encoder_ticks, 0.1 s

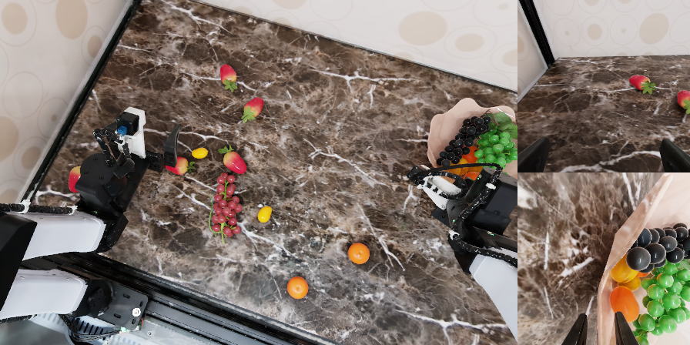R joints 0 106 56 1 11 -77, 455 -338 53, 64 -20 -74, 70 -23 67, 25. L joints 1 93 11 68 -4 3, 363 317 106, 97 7 -23, 6 -100 -7, 94. Camera 156 14 748, 27 9 -96, 33 -94 0
2051,3255,2687,2064,2177,1174,25,2064,3102,2175,2821,2006,2085,94

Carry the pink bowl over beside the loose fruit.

2051,3255,2687,2064,2177,1174,21,2064,3102,2175,2821,2006,2085,94
